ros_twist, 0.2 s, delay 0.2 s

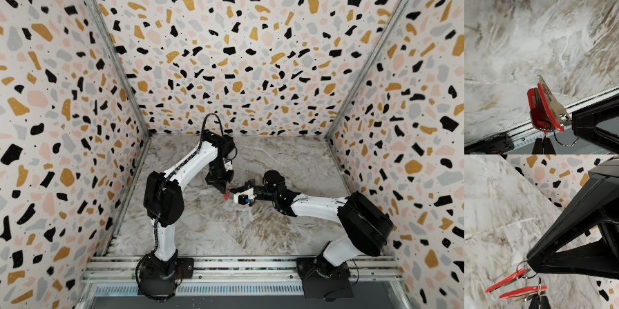R 256 51 165, 24 93 -29, 71 3 71, 2. L 253 90 173, -25 -19 -95, -25 -93 25, 2. Camera -144 77 874, 64 -3 -76, -1 -100 3

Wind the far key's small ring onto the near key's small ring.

right_twist: {linear: {x: 0.000, y: 0.000, z: 0.000}, angular: {x: 0.00, y: 0.00, z: 0.00}}
right_gripper: {position: 0.000}
left_twist: {linear: {x: -0.005, y: 0.001, z: 0.005}, angular: {x: 0.00, y: 0.02, z: -0.03}}
left_gripper: {position: 0.000}
